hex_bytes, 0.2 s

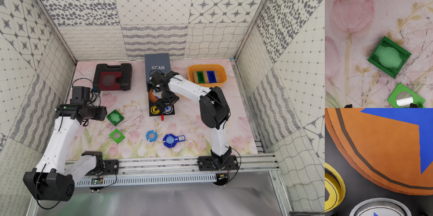R 26 847 481, 0 100 0, 74 0 67, 72. L -307 763 407, 8 88 47, 99 0 -17, 55. Camera 941, 0 87 49, 100 0 0

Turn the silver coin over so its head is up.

8027EF7F88008008003D1800800800800800800621
